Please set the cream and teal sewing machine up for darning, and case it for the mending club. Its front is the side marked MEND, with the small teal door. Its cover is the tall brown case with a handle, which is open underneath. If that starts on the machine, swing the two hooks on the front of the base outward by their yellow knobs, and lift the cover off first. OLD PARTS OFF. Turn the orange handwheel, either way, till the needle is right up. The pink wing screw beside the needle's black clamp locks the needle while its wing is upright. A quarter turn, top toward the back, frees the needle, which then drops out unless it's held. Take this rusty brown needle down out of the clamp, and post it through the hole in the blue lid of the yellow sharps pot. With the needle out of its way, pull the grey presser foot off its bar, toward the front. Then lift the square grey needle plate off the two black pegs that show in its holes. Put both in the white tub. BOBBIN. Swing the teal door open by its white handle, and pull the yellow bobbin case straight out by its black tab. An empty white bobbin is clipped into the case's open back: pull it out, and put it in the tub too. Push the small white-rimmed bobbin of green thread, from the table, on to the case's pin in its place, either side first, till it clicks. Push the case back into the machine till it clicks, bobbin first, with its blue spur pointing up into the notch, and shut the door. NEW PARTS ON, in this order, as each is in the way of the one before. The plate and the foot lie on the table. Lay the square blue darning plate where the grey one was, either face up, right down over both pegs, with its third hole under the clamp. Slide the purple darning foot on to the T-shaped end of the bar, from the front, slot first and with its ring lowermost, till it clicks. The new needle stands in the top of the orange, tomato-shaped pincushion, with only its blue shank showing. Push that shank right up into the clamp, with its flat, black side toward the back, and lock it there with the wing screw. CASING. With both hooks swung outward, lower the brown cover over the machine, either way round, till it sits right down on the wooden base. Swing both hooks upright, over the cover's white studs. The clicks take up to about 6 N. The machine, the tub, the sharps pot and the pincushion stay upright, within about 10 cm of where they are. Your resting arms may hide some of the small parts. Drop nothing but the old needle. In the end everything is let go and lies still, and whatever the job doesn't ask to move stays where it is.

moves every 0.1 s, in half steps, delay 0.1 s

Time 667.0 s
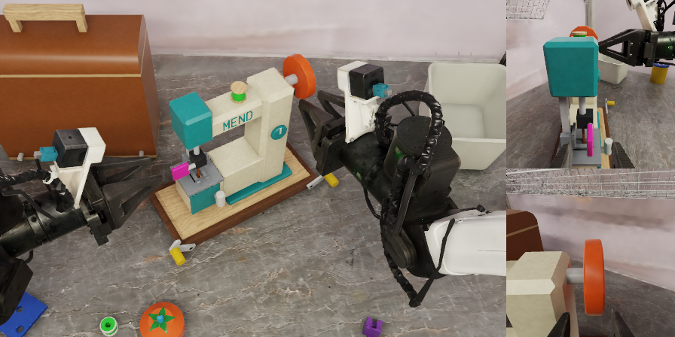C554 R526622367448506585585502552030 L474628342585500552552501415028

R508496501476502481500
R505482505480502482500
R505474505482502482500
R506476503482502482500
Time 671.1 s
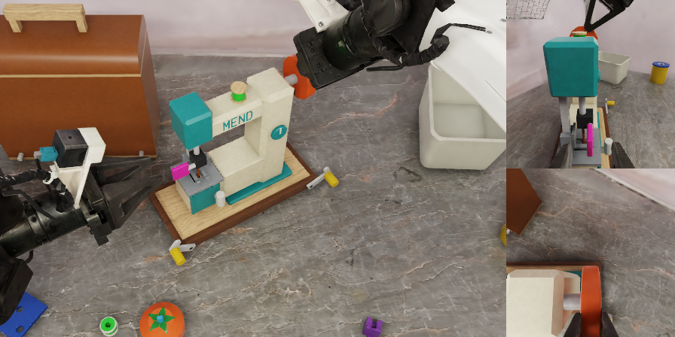C554 R523612374468579552585500552014 L474628342585500552552501415028

R509510495494502497494
R509510495496502498494
R504500504507500505490
R496490514521500511490
R497490512528500515490
R495488511532498518490
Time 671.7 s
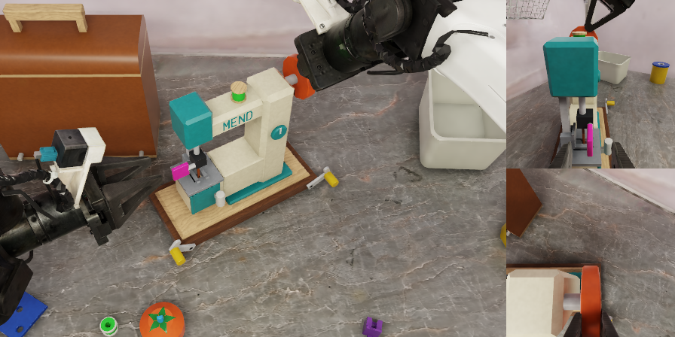C554 R523612374466576555585500552014 L474628342585500552552501415028

R497488512534498520490
R495488509536498520490
R495486509536498520490
R495486509536498520490
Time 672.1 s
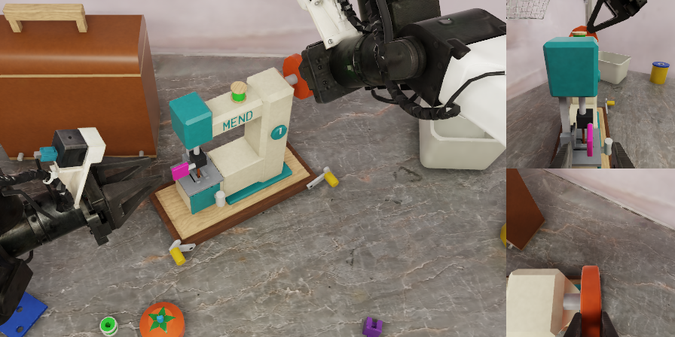C554 R524613373461565565585500552014 L474628342585500552552501415028

R497486510536498520490
R497486510536500520490
R497486510536500520490
R497486510536500520490
